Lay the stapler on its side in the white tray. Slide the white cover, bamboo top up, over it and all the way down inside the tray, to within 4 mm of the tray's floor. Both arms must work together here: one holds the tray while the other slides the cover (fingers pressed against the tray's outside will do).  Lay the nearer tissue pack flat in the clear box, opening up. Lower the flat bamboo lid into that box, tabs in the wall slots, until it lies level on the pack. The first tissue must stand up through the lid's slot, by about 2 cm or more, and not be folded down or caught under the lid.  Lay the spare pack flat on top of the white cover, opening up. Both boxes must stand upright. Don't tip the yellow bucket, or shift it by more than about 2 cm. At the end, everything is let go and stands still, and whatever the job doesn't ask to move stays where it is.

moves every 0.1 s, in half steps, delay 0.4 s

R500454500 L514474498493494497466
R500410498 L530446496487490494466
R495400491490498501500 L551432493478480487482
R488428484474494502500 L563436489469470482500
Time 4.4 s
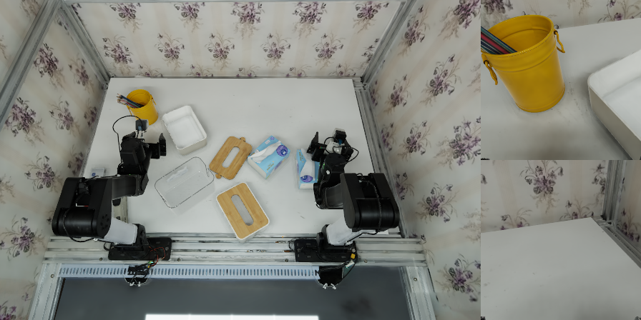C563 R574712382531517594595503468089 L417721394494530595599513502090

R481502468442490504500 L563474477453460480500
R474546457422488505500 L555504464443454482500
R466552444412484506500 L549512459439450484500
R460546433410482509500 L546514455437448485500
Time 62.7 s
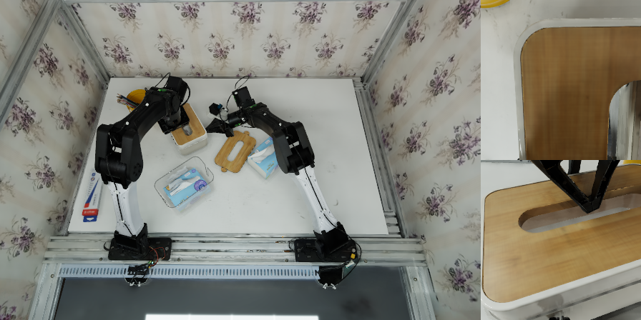C563 R469731397408538490489498599000 L440729402481594529587502549044

R497504494 L504506485494504499490
R497504494 L506506485494504499490
R497504496 L506506485494504499490
L506502487494502499490
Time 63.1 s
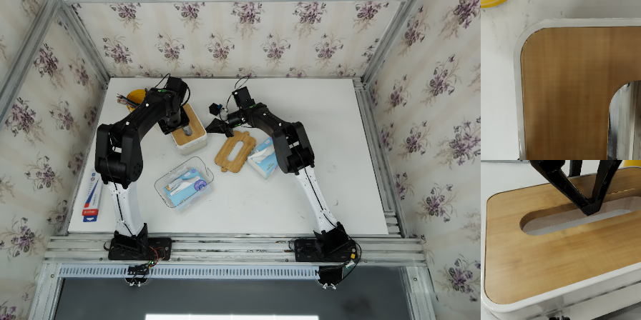C563 R469731397408538490489498599000 L440730402481594529587502548044

L506502487
L506502487
L506502487
L507500489
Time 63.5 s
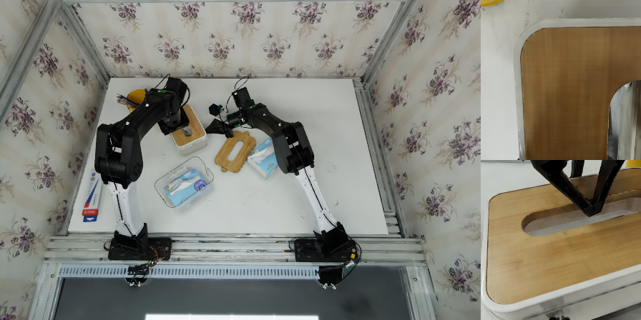C563 R469732396408538489488499599000 L440731401481594528588503548044

L505500491
R499498504 L505500493
R499498504 L507500495
R501498506 L505500495
R501498506 L505500495
R501498506 L505500495
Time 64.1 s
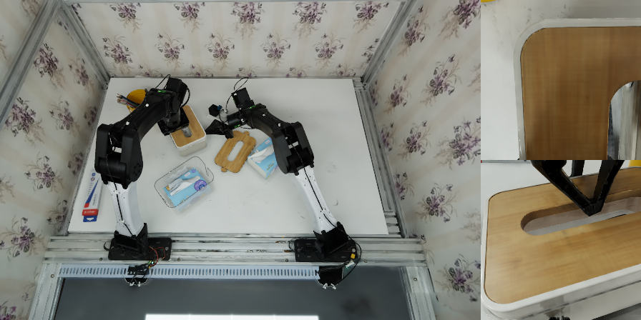C563 R469732396408538488487500599000 L439731400481594527588504548044

R501496508 L506500497
R501496508 L506498499
R501496508 L506500499
R501496508 L506500499
R501496508 L506498499
R501496508 L506500499
R501496508 L506500499
R501496508 L506500499
R501496508 L506500499
R501496508 L506500499500502500517
R501496508 L506498499500502500517
R501496508 L506498499500502500516
R504494514 L494500501
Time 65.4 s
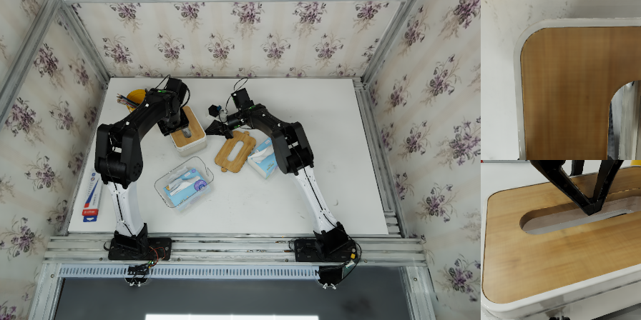C563 R469732395408538488487501599000 L439731400481595526588504548044

R506494515504504501500 L492500503
R504494516504504499500 L492500503
R504494514504504499500 L492498503
R504494514506504501500 L492500503
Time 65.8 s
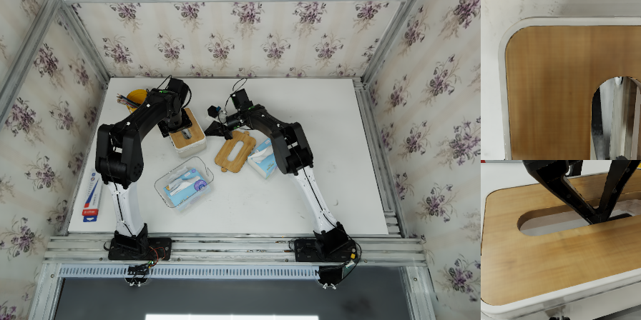C563 R468733394408538487486502599000 L441731399483595526588503547060

R504494514504504501500 L492500503
R504494514504504501500 L492498503
R504494512 L492500503
R505494509 L492500503
R505494509 L494500503
R505496507 L494500503
R505496505 L494500503
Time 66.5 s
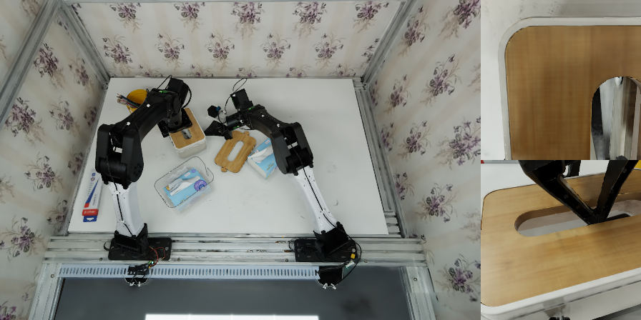C563 R468733395408537488487501599000 L441731399483595526588503547060

R507496505 L494500503
R507496505 L494500503
R505496503 L494500503
R505496503 L494500503
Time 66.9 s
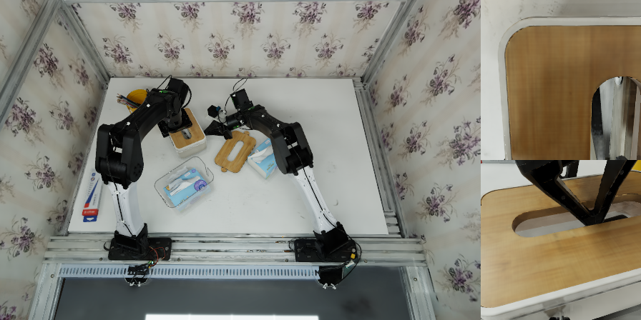C563 R468733395408537488487500599000 L441731399483595526588503547060

R505496503 L494500503
R505496503 L494500503
R505496503 L494500503
R505496503 L494500503
R505496503 L494500503
R504496501 L494500503
R504496501 L494500501
R504496501 L496500499
R502496502 L496500499
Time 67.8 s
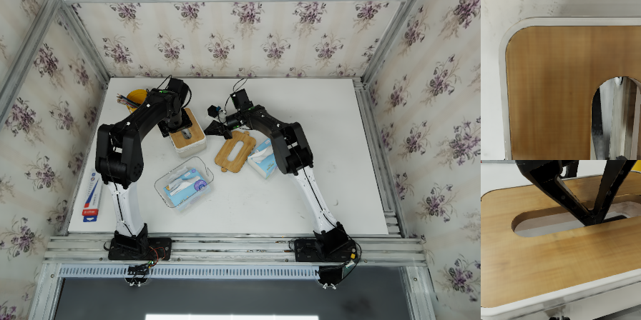C563 R468733395408537488487500599000 L441731400483595527588503547060

R502496502 L493486497
R502496502 L493470497
R502494502 L495460497498498500511
R502494502 L493454497498498500511
R500494502 L507468495496498501506
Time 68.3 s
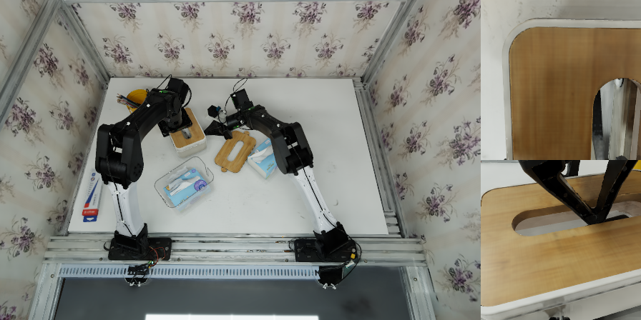C563 R468733395408538488488500599000 L441731400483595527588503547060

R500494502 L516490486490498503500
R500494502 L526506482487498506500
R500494502 L528522484485496506500
R500494502 L511548480481494509500
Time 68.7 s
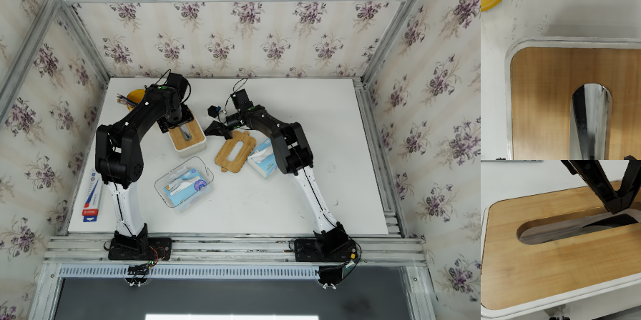C563 R468733395408538488488501599000 L443724404485594532589498546070

R500494502 L495570477479492509500
R500496502 L480574475479492511500
L478572475481492511500
L477566477483494510500
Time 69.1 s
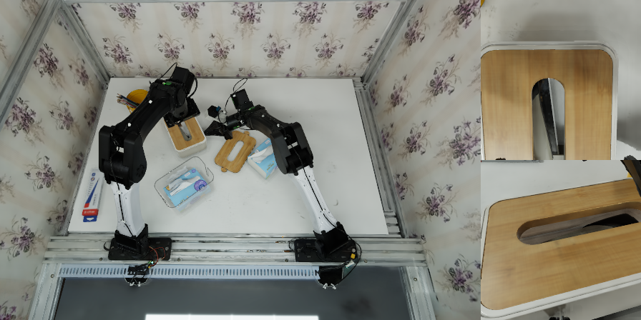C563 R468733395408538488488501599000 L451721406488593535590495544070

L477562477483494510500
L477552477483494510500
L477548477483494510500
L476546475483494510500
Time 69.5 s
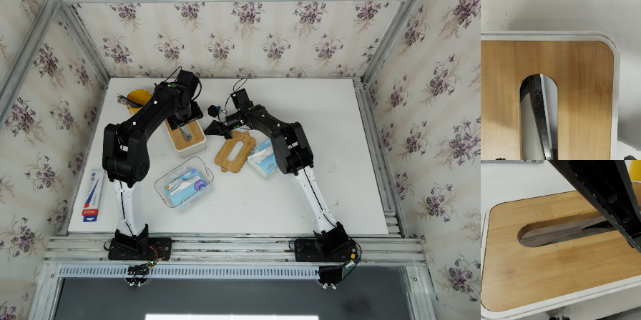C563 R468732395408538488488500599000 L452725405487593534589496545070

L476546475483494510500
L474546473483494510500
L474546473481494511500
L477540477483494510500
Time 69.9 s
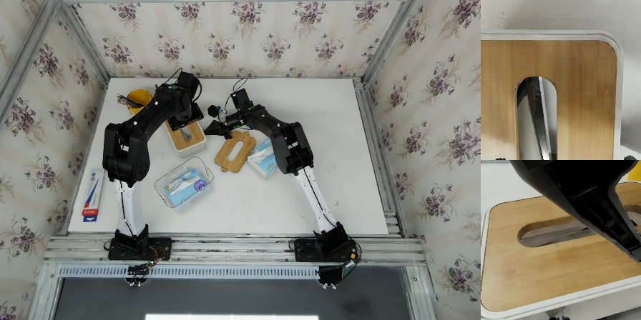C563 R468732395408538489488500599000 L452726406488593534589495544070

L483526482487496508500
L486514486493498505500
L488512488493498505500
L490512489492498503500
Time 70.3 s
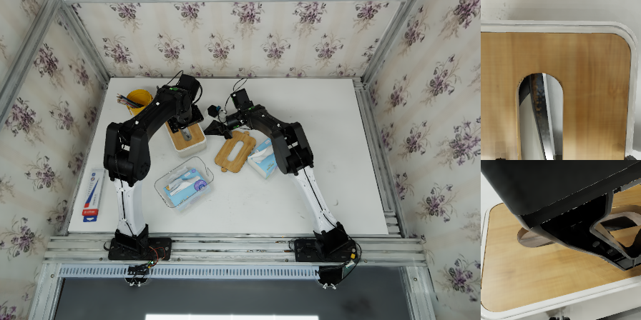C563 R468732395408537489488500599000 L451730404486594530589499545070

L492512489494500503500
L495510491
L497510490
L497510492
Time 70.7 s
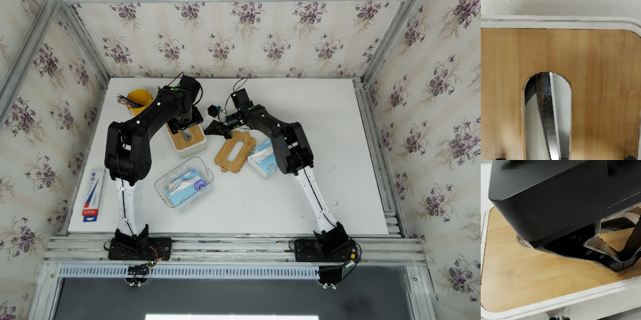C563 R468732395408537489488500599000 L450730404484594530589501546070

L497510492
L497510492
L497510492
L497510492
L497510492
L497510492
L497510492
R539492507 L497510492
R581482513 L497510492
R613472516 L497510492
R634460521 L497510492
R620448503501504492540 L497510492
R592438481502508484540 L497510492
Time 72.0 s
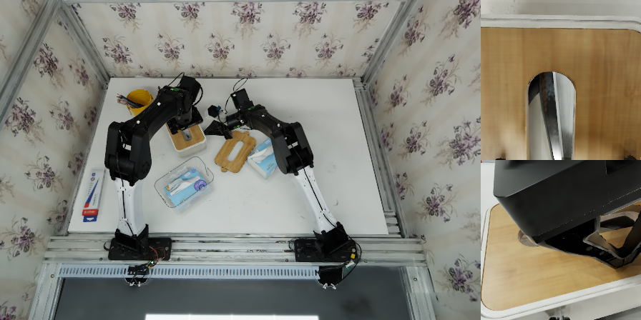C563 R470733395408538488487501599000 L450731403483594530589501546070

R554430456497520466540 L497510492
R524432444497532452540 L497510492
R516442445496542442540 L497510492
R515454451495550436524 L497510492
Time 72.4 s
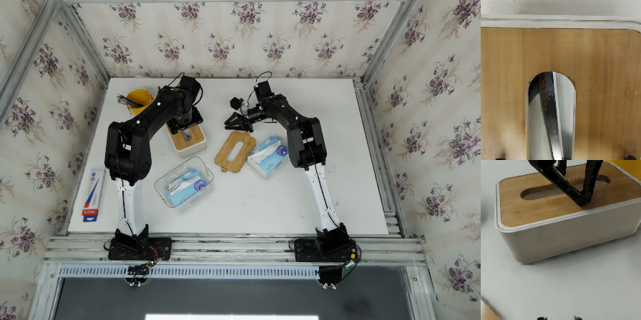C563 R492727400409541494494502600039 L450731403483594530589501546070

R527464460497564448508 L500474488
R543476462498576460500 L506438485
R561476461502584469500 L542424454491482495500
R567462474511588476500 L582412438494466489500
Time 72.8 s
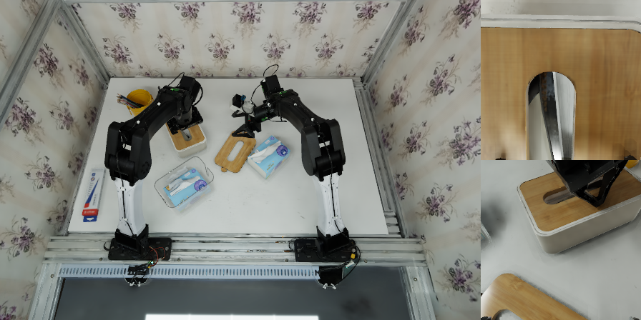C563 R495712389421561506509502600087 L450731403483594530589501546070

R578452477518590483500 L618418419500452484500
R589452471518590487500 L638434404497446482500
R588462477520590501500 L633446396495440480500
R581468486524588513500 L627448401497434478500
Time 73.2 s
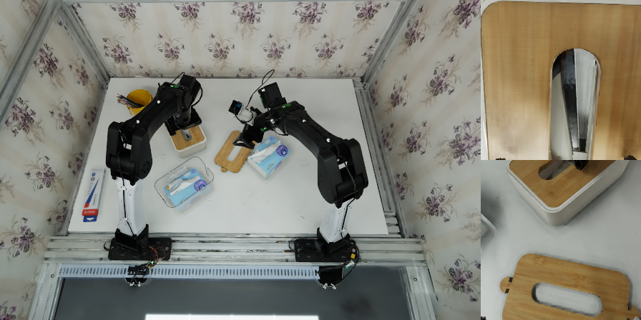C563 R500706376441575529542498591088 L451726397479596519585508552070

R577474489527586520500 L615450411499436478500
R577468489530586524500 L608452420499440478500
R574460492532580526500 L585456442501452480500
R572456496532574524500 L567460458501462482500
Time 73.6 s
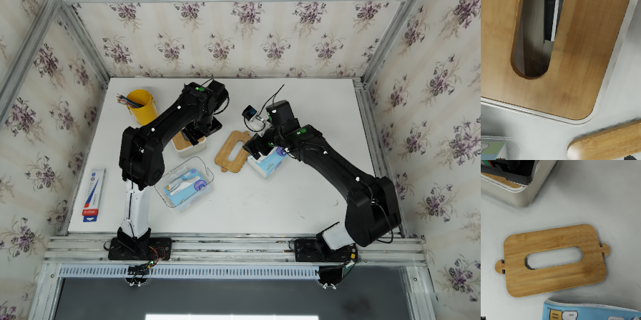C563 R511700367460573555574490567088 L472721380479597509571508570070

R559464504525560521500 L544464480504474485500
R548472507520548515500 L530464496506484487500
R530482512513534508500 L525466503508492487500
R518486514511522505500 L523466503508496487500
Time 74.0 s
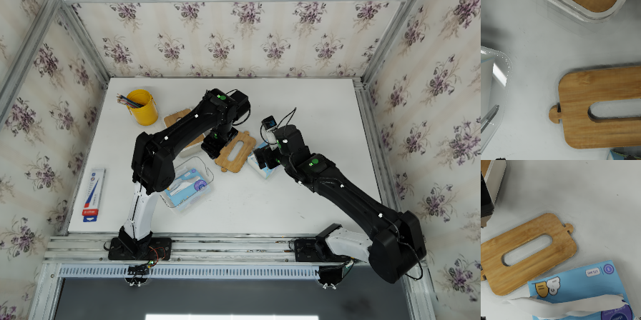C563 R520698362476562574593492537088 L485719369481598502553509584070

R510488515508514503500 L525464505508500487500
R506490513508510501500 L523466505508500487500
R504492512508508501500 L519468505508500489500
R504490512508508501500 L512478502507500491500
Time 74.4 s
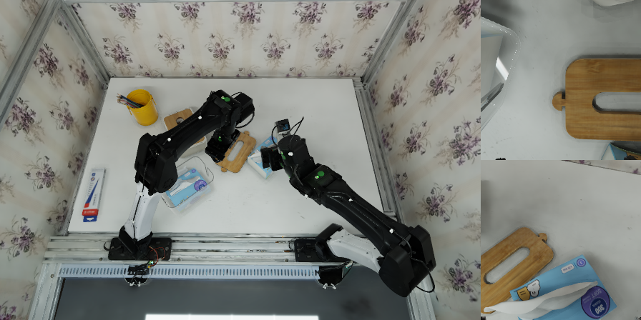C563 R524695362486557581598496520088 L486719368481598499547510588070

R501492510506506499500 L508480503505502493500
R501494508 L508482503505502493500
R499498506 L507482503505502495500
L504484501505502495500
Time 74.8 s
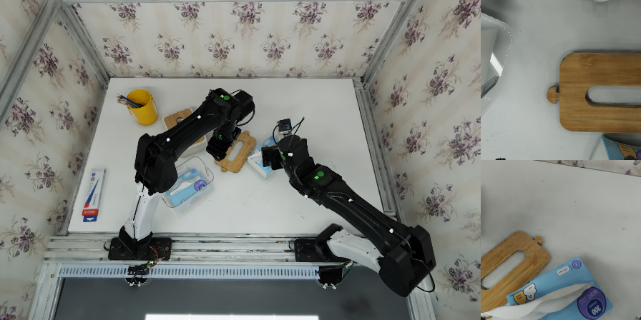C563 R525695363488556582598496517088 L488717368484599500546507588070

L504488501
L502496502
hold
L498506500
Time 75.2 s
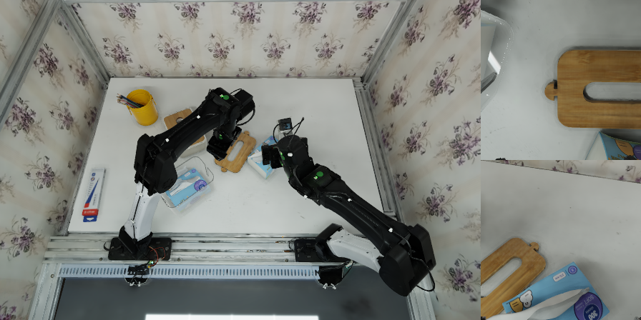C563 R525694364490554583599495515088 L489715369486599502547505588070

L498506500
L498506500
L498506500
L498506500
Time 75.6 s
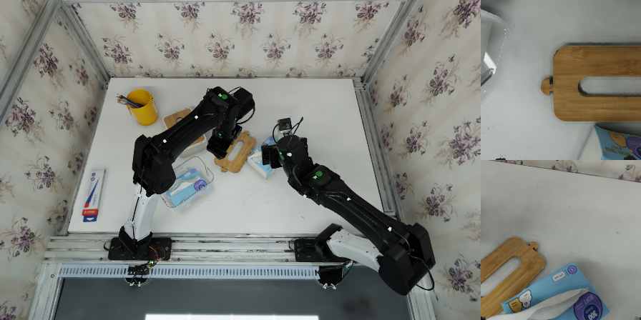C563 R525695364490554583599495515088 L489714369488599504547503588070

L498506500
L498506500
L498506500
L498506500
L498506500
L502538500
L506572499
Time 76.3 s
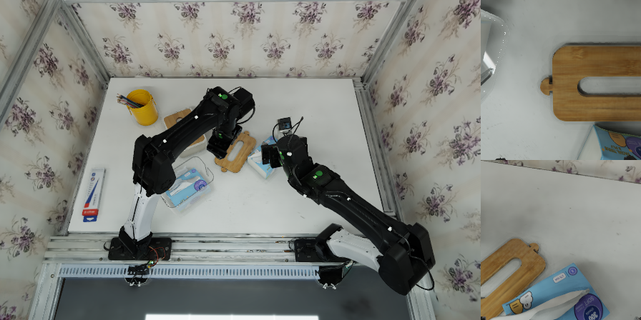C563 R525694364490554584599495515088 L489714369488599504547503588070

L508596499
L515598506
L520594511507500493500
L520596515509500493500
L518580516507500493500
L518566514507500495500
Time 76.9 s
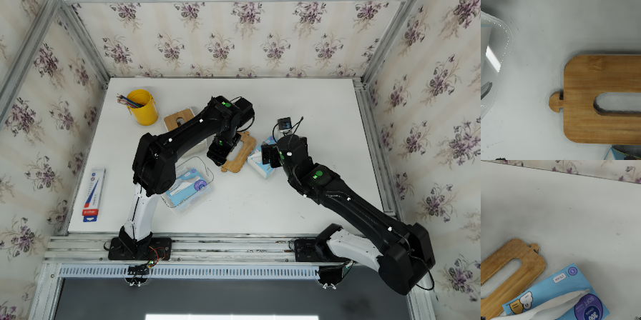C563 R525694364490554584599495515088 L488727367484599500547508588070

L516552512505500495500
L511544508
L507536505
L505530503
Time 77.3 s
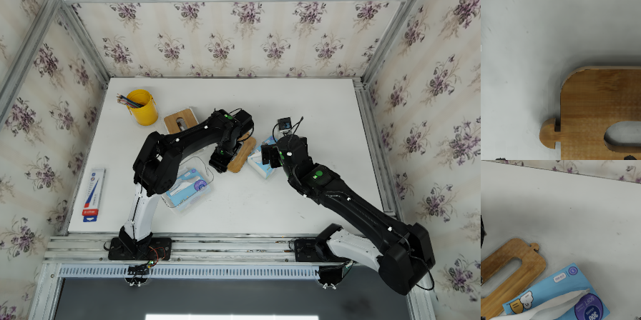C563 R525694364490554583599495515088 L489739367486599502547505588070

L502524500
L500520498
L498518498
L497518496
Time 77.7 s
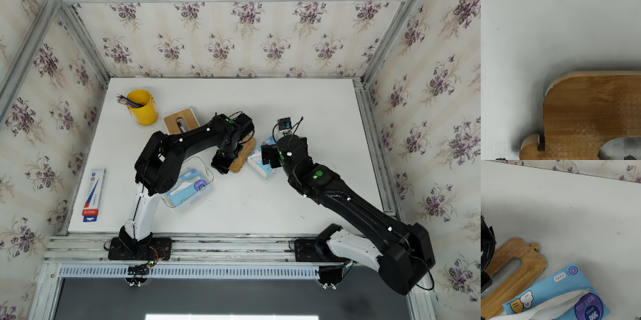C563 R525694364490554583599495515088 L490743369488599504548502588070

L497516496
L497516496
L499510496
hold
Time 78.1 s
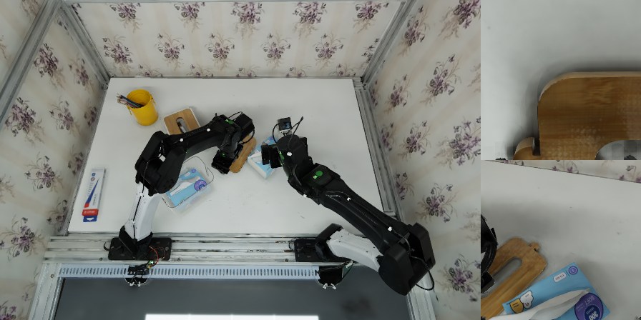C563 R525694364490554583599495515088 L490744369488599504548502588070

hold
hold
hold
hold
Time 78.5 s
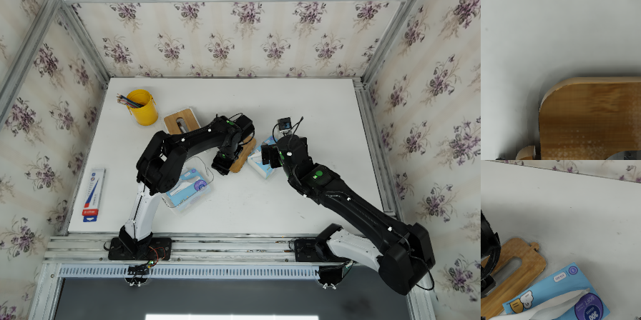C563 R525694364490554583599495515088 L490745369487599504548503588070

hold
L500502498498500500460
L500502498498500500460
L497502496498500502460
L495502497496500503460
L495502497496500503460
L495502497498500502460
L495472497
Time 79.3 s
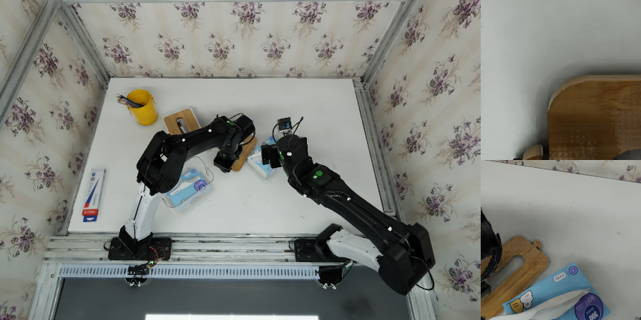C563 R525694364490554583599495515088 L491745369488599504548502588049

L495442497
L495394497498500500490
L500356500503500495490
L505328505507500491490
L500314502509500491490
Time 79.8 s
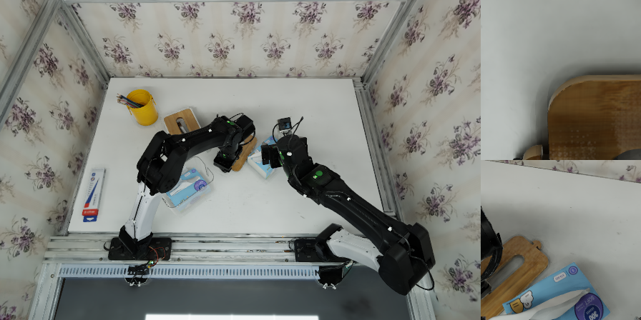C563 R525694364490554583599495515088 L490744368486599503548504588049

L469324484509506491490
L436346465507510493490
L401378443504518497490
L391396441505522495490
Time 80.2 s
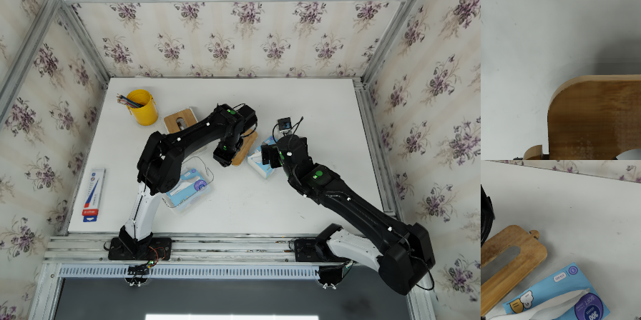C563 R525694364490554583599495515088 L491728369486599502548505588049

R492518501494524503500 L387418441507526493490
R484536502488546504500 L391430443509528491490
R480552503485568506500 L399446440511530490490
R497556505485584506500 L405456441511532490490
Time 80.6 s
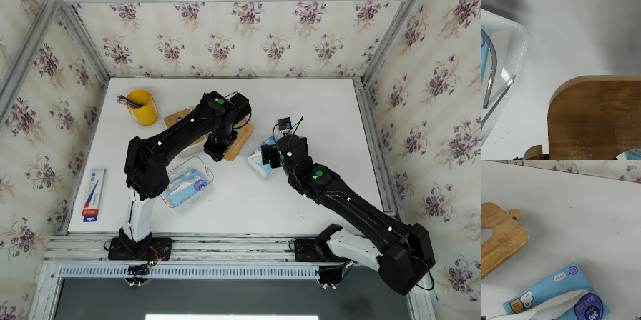C563 R525694364490554583599495515088 L480712361485599501552507585049

R510552503489592506500 L410470438512532488490
R518550499491596505500 L414482437512532488490
R522552495488596504500 L418494435514532488490
R525556488488596502500 L422502436514532488490
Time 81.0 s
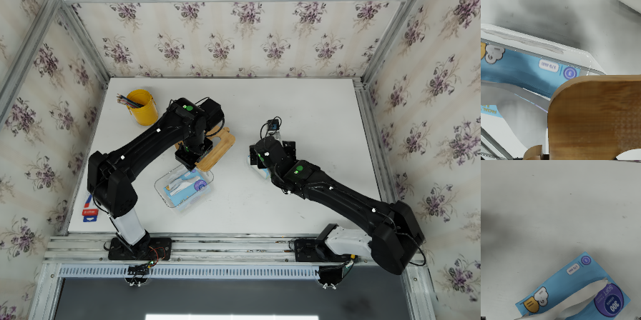C563 R516701365505562578600496497088 L461707348484599500561510578049

R528552482488588498500 L443514456514526488490
R531546475487578494500 L460522473514522488490
R537532473491562491500 L488526498516516488490
R538522470490546489500 L502524512516510488490
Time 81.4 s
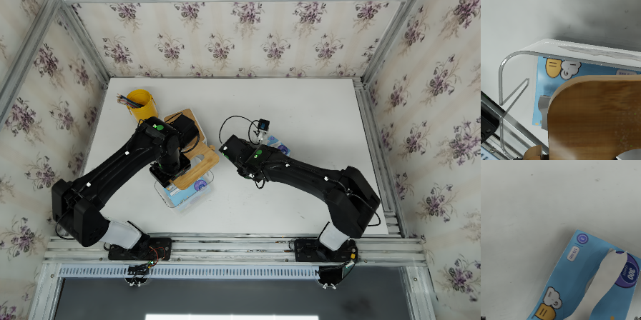C563 R510709371533569564590499456088 L445709334484599500571512569049

R540514470490530489500 L511514523518508487490
R537508475492518487500 L508510517515506490490
R531506479492510487500 L504504512511504492490
R528506484492508487500 L501498508509504495490
